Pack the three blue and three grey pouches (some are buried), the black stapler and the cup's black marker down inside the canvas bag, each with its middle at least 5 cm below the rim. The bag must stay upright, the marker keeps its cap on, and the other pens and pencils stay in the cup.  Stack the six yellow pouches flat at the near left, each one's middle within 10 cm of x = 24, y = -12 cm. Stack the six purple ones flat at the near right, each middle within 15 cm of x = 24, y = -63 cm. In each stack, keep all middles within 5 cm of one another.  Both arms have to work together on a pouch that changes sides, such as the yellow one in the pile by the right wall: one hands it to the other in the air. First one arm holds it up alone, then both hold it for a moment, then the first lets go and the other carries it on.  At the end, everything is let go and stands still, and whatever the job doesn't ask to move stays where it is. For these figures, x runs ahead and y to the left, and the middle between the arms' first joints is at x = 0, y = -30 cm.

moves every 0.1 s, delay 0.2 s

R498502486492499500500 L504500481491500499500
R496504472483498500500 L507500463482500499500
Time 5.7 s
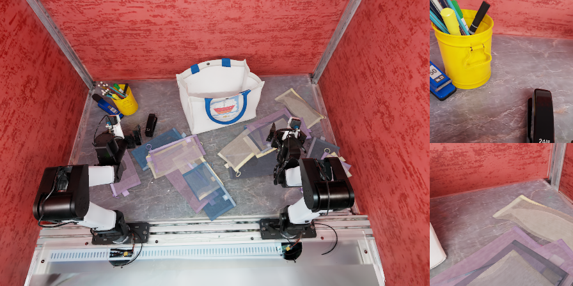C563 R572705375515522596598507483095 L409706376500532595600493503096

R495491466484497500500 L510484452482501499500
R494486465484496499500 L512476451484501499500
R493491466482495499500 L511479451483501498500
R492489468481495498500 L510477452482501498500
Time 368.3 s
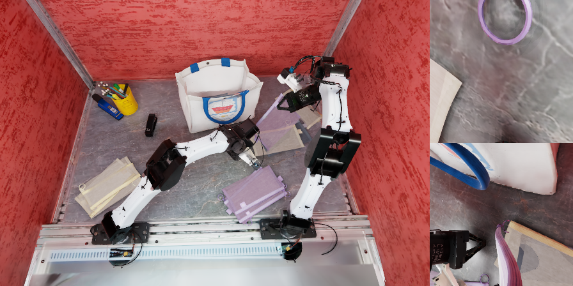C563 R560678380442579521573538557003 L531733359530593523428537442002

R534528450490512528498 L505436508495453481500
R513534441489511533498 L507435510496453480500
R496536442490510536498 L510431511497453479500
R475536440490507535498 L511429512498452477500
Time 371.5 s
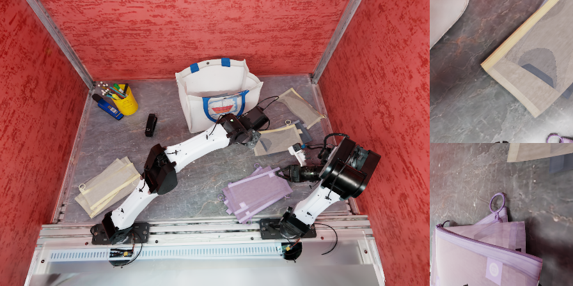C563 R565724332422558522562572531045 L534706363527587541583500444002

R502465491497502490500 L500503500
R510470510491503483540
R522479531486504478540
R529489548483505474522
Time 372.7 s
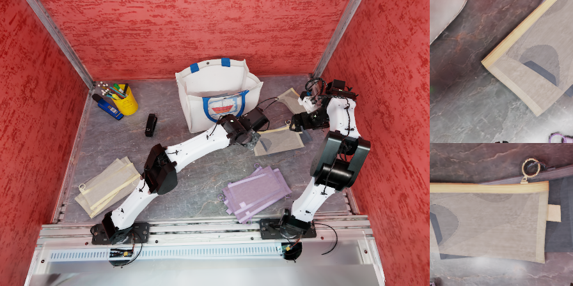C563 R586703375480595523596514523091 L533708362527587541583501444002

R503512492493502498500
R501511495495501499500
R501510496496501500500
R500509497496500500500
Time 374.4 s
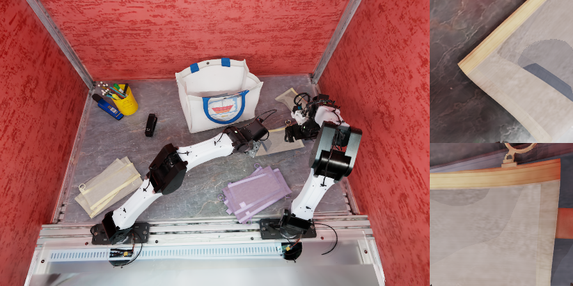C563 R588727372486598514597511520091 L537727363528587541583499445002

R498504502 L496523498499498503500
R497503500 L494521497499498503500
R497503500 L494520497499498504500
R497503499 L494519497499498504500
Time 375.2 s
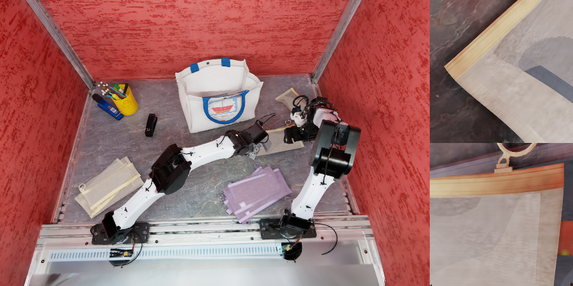C563 R588731372487598516597510520091 L538731364529586542584499445002

R498499501 L496507497
R498499501 L497506497
R498499500 L496506497
L495506496497500502500
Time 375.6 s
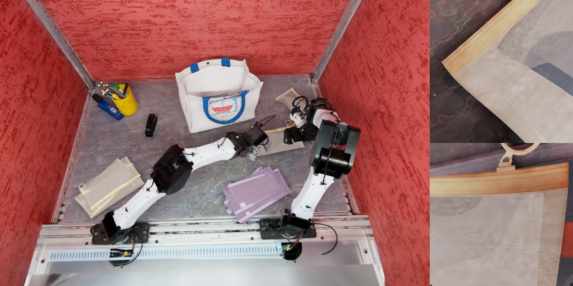C563 R588731372487598516597510521091 L538734364527586543584500446002

L495506496497500502500
R500501500 L495505496497500502500
R500505500 L495506496497500502500
R500507500 L495506496498501502500
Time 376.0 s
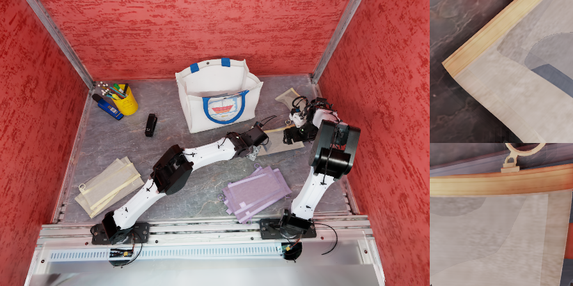C563 R587731372486598517597510522091 L538734364527586544585500447002

R500507500 L496505497498501502500
R493507499 L496505497
R487507496 L496504498
R486506495 L496504498
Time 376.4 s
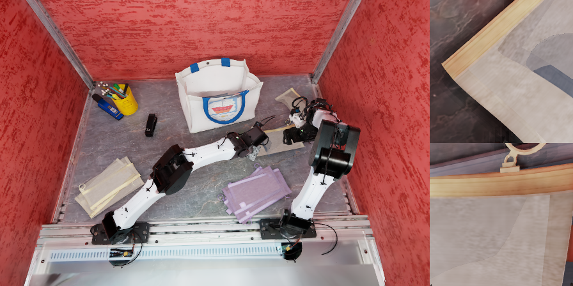C563 R587732373486598517597510522091 L538734364528586544585500447002

R483505493 L496504498
R484504492497502502500 L496504498
R484503490496502503500 L496504498
R485503489496502503500 L496504498
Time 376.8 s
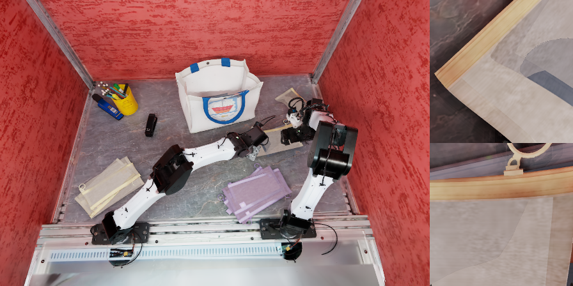C563 R585732373488597520597507524091 L538734364528586544585500447002

R485503489496503504500 L496505498
R484503488495503504500 L496504498
R481502487495502505500 L496504498
R480502487495502506500 L496504498
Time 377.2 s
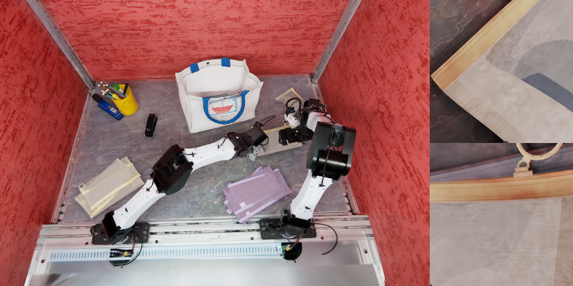C563 R583732374489597521597506524091 L538734364528586544585500447002

R481502486495501507500 L497504498
R481502486494501507500 L497504498
R481502486494501507500 L496504498
R481502486494501507500 L496504498
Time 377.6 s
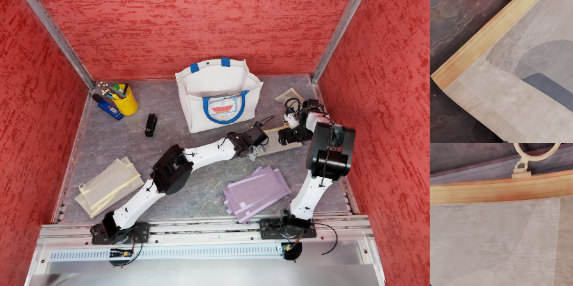C563 R583732374490597522597505523092 L538734364528586544585500447002

R500500500500500500500 L496504498
L497504498
L496504498
L496504498
L497504498
L497504498
L497504498
L496504498
L496504498
L496504498
L496504498
L496504498
R494497500500500503500 L496504498
R488494500501499505500 L497505498
R485486501507498512500 L497504498
R482478502513496519500 L496504498
R482467500516501530486 L496504498
R483461499516504537486 L497504498
R482457496511505541479 L497505497
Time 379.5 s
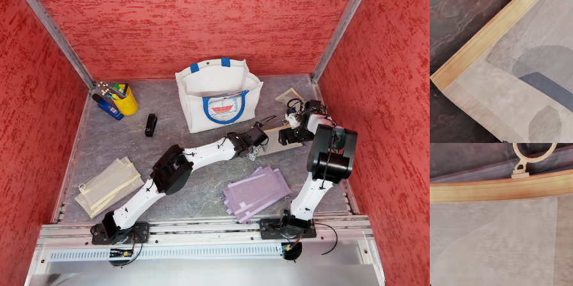C563 R582730373484595527597510522089 L538734364527586544585500447002

R478456492505503542486 L497505498
R476455489500496542480 L498505498
R473453488498490542487 L498505497
R474463488492490539480 L499505497
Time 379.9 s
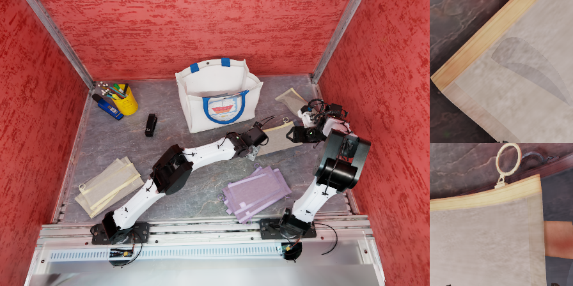C563 R584720373461583540592535517063 L537734364526586544585501447002

R479474486485493534487 L499505497
R485475488482495520477 L500505497
R489471490482494509484 L500505497
R491472494485495502467 L500505497
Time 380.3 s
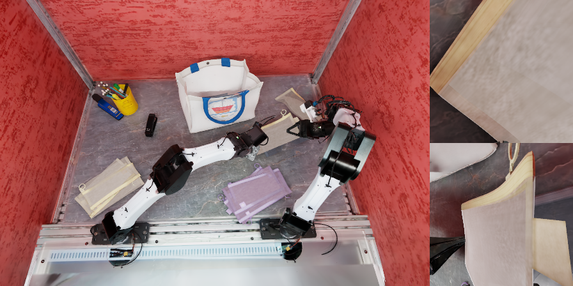C563 R578710372432567529573565521037 L537734364526586544585501448002

R493478497485495499475 L500505497
R495488496489497498492 L500505497
R501497497493498495500 L500505497
R503500493495500496500 L500505497
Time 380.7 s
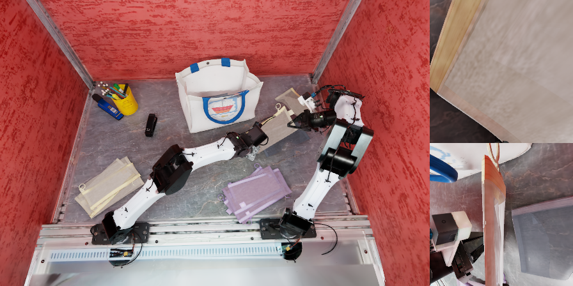C563 R573700373426565519567572518002 L537734364526586544585501448002

R502500493495500496500 L500505497
R502500493495500496499 L500505497
R502500493495500496499 L500505497
R502500493495500496499 L500505497
R502500493495500496499 L500505497
R502500493495500497499 L500505497
R503501493495500497499 L500505497
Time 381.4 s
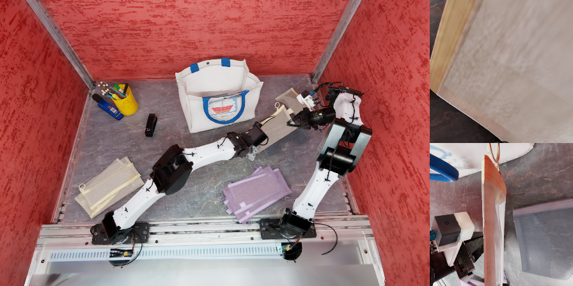C563 R572699374427566518568571518002 L537734364526586544585501448002

R503501493495500498499 L500505497
R503501493495500498499 L500505497
R503502494496500499499 L499505497
R502503495497500499499 L500505497
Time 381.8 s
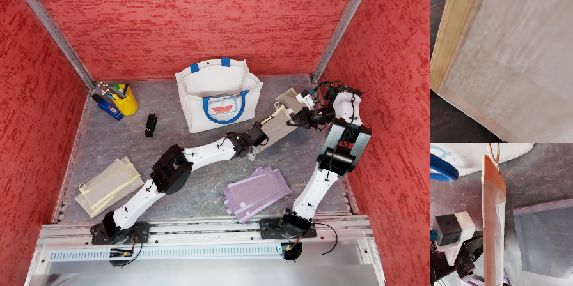C563 R572698374427567517569570518002 L537734364526586544585501448002

R502503496 L500505497
R502503496 L500505497
R502503497 L500505497
R502503497 L500505497
